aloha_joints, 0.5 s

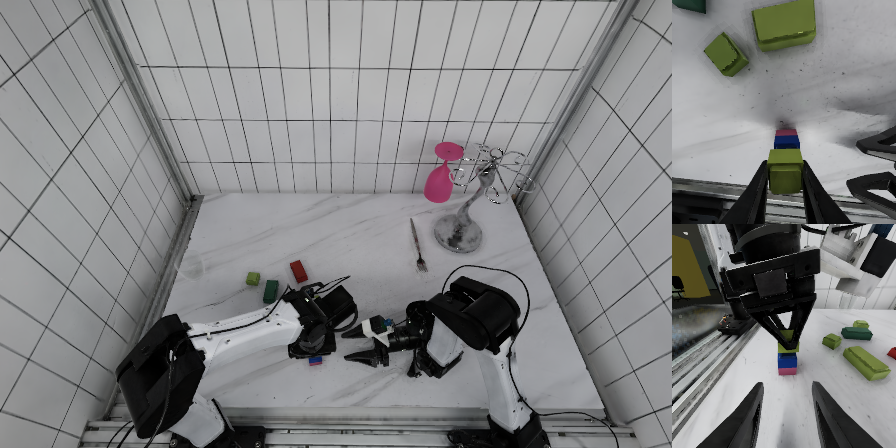R joints 35 126 28 86 -60 -9, 200 22 59, -12 99 -10, 99 12 -1, 50. L joints -51 89 56 -53 -9 -60, 192 107 72, 17 3 -99, 16 -99 0, 31. Camera -119 47 893, 64 1 -76, 1 -100 0
[-0.890, 1.546, 0.976, -0.920, -0.155, -1.043, 0.33, 0.610, 2.198, 0.486, 1.509, -1.047, -0.157, 0.54]

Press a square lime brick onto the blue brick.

[-0.897, 1.558, 0.964, -0.899, -0.154, -1.051, 0.00, 0.610, 2.198, 0.486, 1.509, -1.047, -0.157, 0.53]
